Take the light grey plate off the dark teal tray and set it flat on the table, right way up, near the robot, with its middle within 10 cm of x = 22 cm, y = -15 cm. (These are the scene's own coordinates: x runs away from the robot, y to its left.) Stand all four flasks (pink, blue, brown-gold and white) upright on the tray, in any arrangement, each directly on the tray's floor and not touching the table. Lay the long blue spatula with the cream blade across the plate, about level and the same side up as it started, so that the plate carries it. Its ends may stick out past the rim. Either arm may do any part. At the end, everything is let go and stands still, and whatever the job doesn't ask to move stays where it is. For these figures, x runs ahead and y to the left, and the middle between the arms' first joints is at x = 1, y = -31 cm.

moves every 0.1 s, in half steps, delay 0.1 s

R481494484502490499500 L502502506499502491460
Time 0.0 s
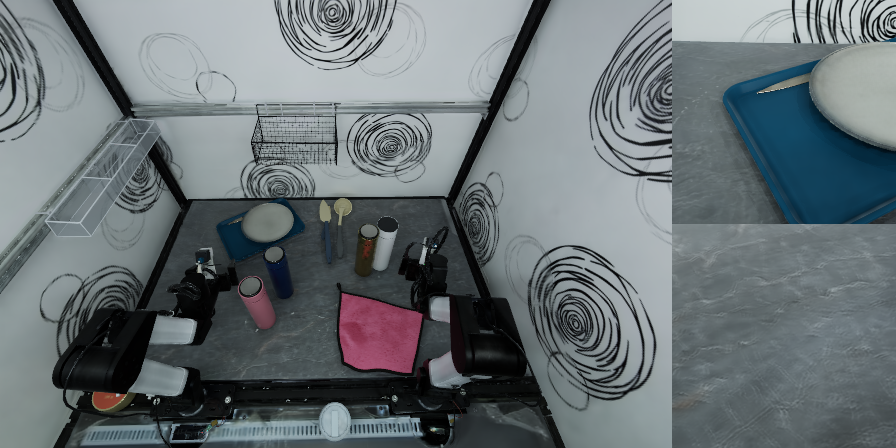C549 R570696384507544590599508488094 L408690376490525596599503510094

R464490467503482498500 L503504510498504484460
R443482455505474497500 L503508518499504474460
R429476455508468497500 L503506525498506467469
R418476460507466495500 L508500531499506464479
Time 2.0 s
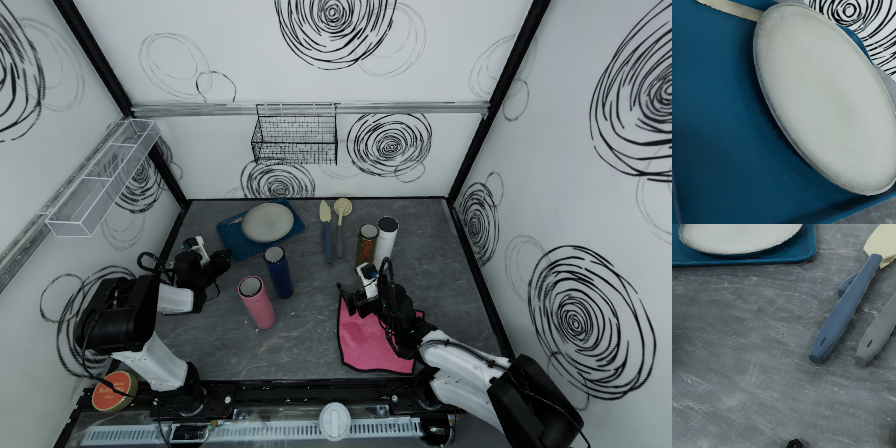C549 R511685353442533575580504560094 L411698391520539590573433512025

R427464473513480505500 L507510524483504463500
R425456474516480508500 L509510523483504463500
R424448476515480511500 L510508525482502464500
R422446477516480513500 L509510526482502464500
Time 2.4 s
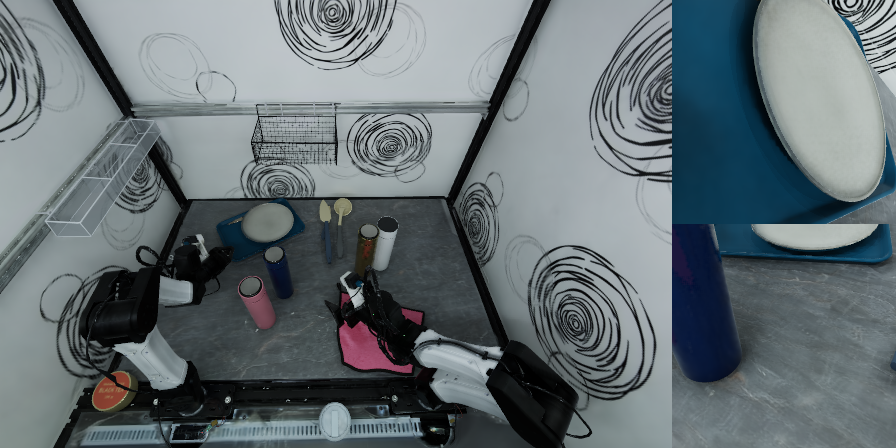C549 R500685346432532566571503571094 L412699395527542587561423518025

R421446475516478513500 L507510524482502464500
R420448474516478513500 L506512523480502465500
R420448471516478513500 L506512523478502466500
R418446467516478516500 L507510524478500466500
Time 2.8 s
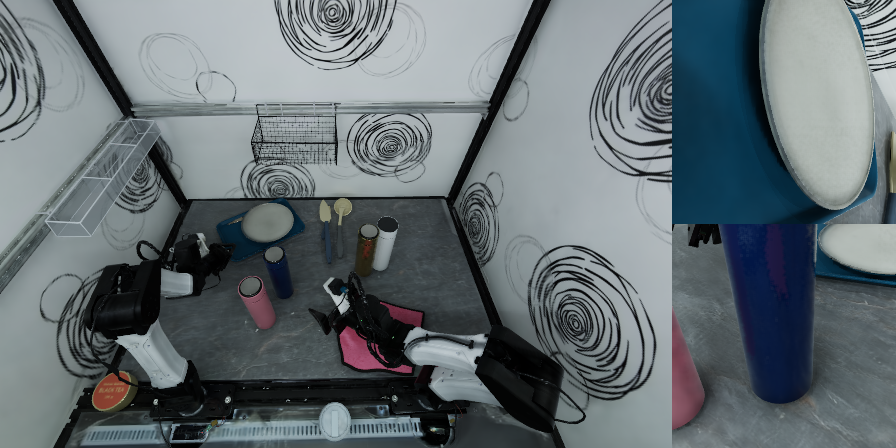C549 R488682340423529557560502580094 L413701398534544583548416526025

R421446468516478516500 L506512523478500466500
R443452482515484514500 L505510514481500474500
R448454485512486514500 L504512512484500477500
R450456484511486512500 L505510514485500479500
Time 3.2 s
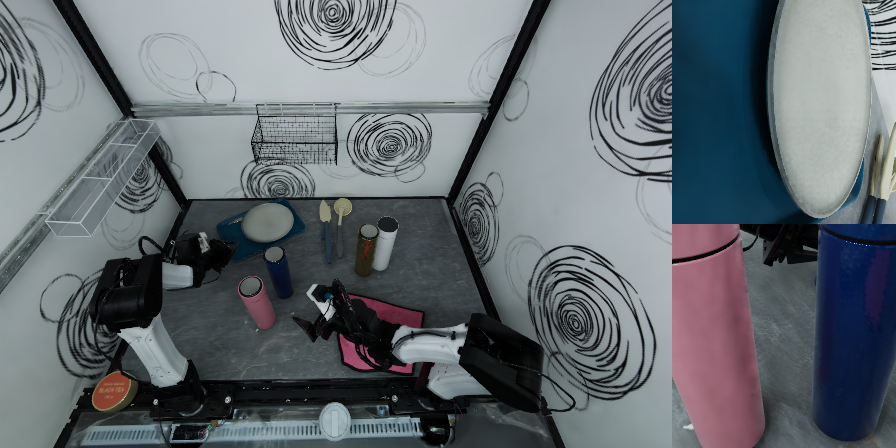C549 R480680336418525551553501585094 L413702401538547580538413533025

R444460481511484512500 L504508517486500480500
R454464484510486510500 L502506513488502484500
R459468490510490510500 L504504512491502487500
R464468494507492510500 L503506510494502487500
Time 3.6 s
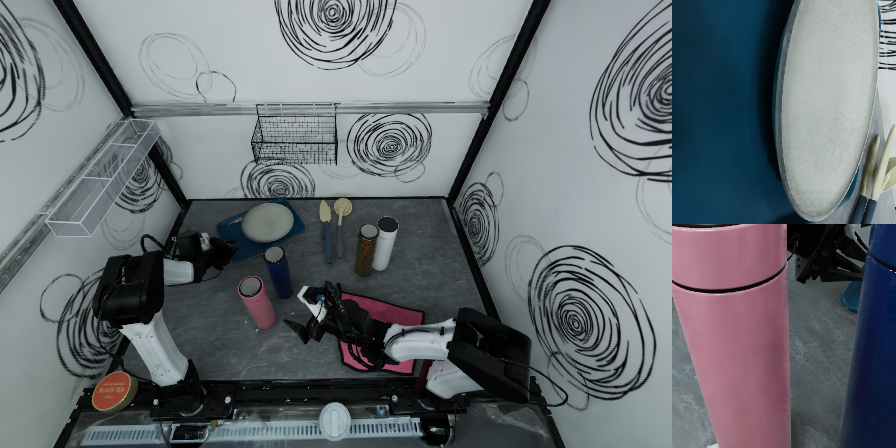C549 R473679334414523546547501588094 L414704403542548577530413538025

R463468497507492510500 L504508512495500489500
R466470497507492510500 L504506512496500491500
R468472496507494510500 L502504513497500492500
R468474493506492508500 L503500515497502492500
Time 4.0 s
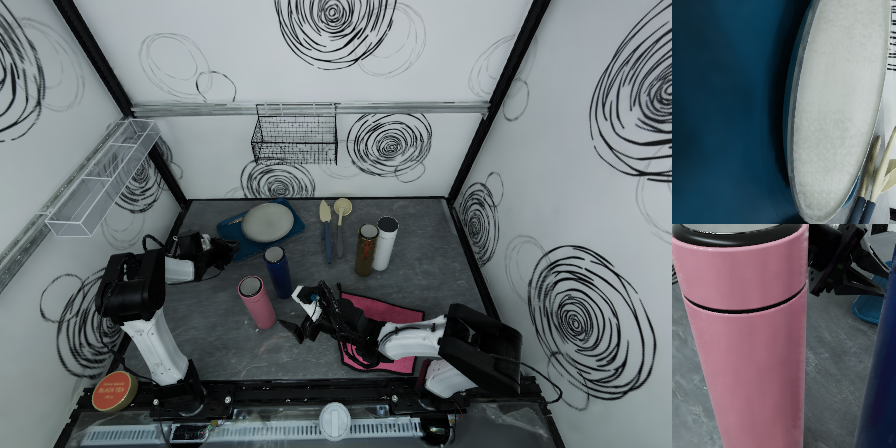C549 R470678333413522544545501589094 L414706404543549576527413541025

R468472496507494507500 L505500514497502492500
R473470497506494508500 L505500511498502494500
R479474498506496508500 L506500508
R486478498506496508500 L505500507
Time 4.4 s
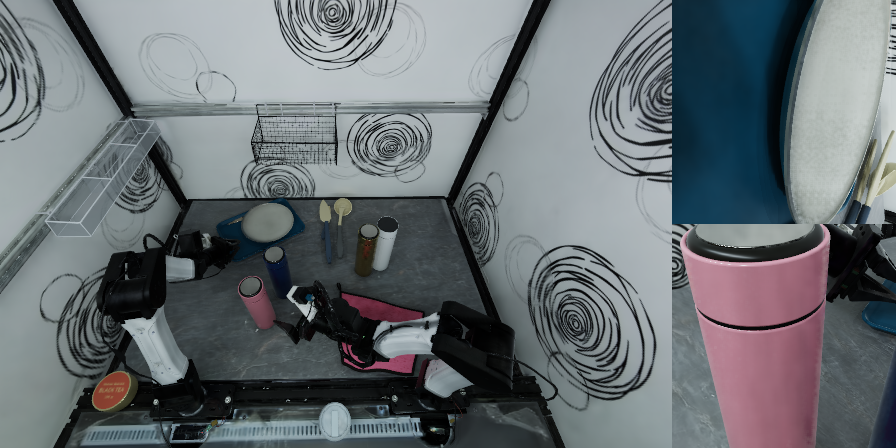C549 R467678333412521543544501590094 L414706405543549576525413542025

R486478498506496508500 L505500507
R488478496506496505500 L505498507
R488478496506496505500 L505498507
R489480498505498507500 L503498505
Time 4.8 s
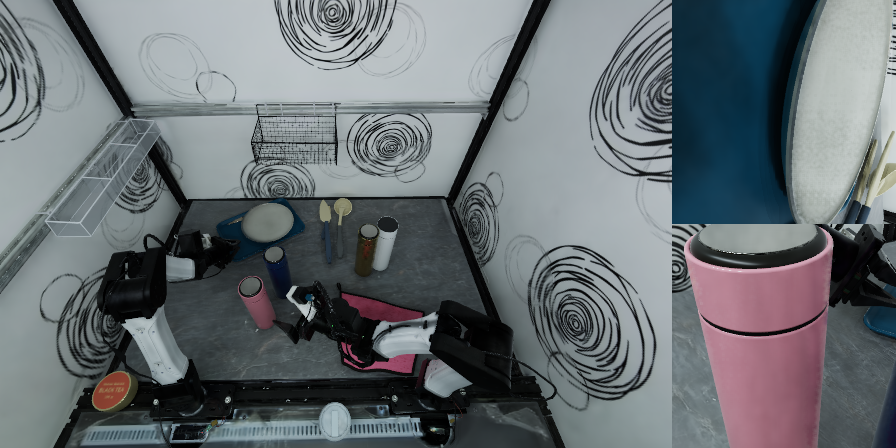C549 R466677333412520543543500590094 L414706405544549575525413542025

R492484499503498505500 L504498502
R496492498
hold
hold
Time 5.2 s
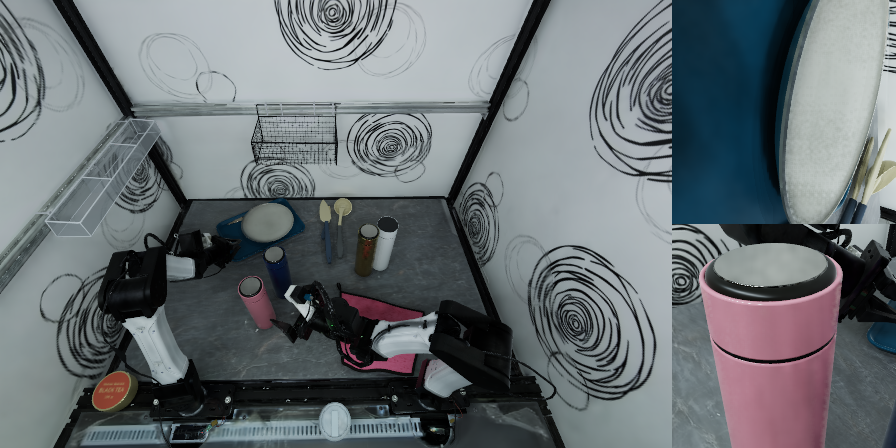C549 R465675333411517542543499590094 L415706405545549575524413542025

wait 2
R491502504 L503520515
R481504508 L508540529
R469508512 L514546537
R466510514 L519536538
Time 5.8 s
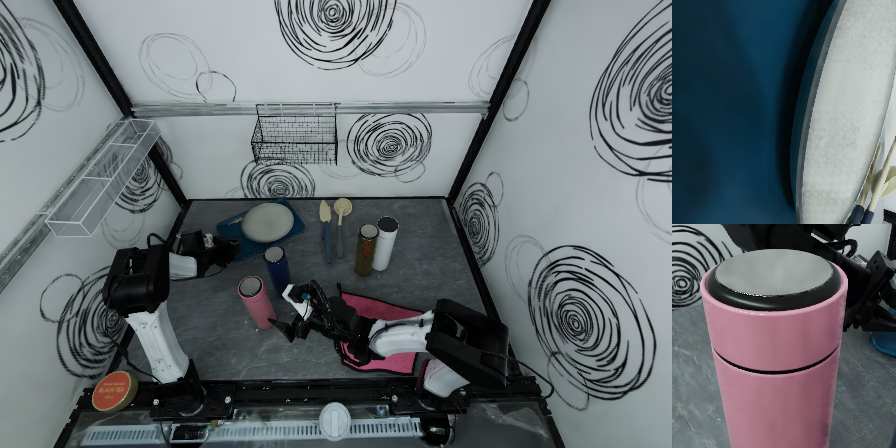C549 R463675333411517542542499591094 L415710407545550574524413544025

R464510515 L519510538507498503500
R466506517 L512492541511498505500
R464506518 L507492534508496504500
R464506518 L508496531507496503500
